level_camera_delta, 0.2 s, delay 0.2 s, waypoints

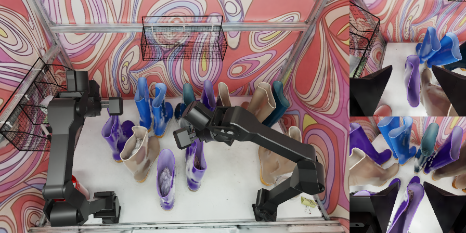R 65 571 413, -27 77 58, 91 0 42, 54. L -274 526 492, -2 71 71, 100 0 4, 86. Camera 874, -1 77 64, 100 1 0

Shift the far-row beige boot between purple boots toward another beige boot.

R550450560497515496470 L501500500500500501499
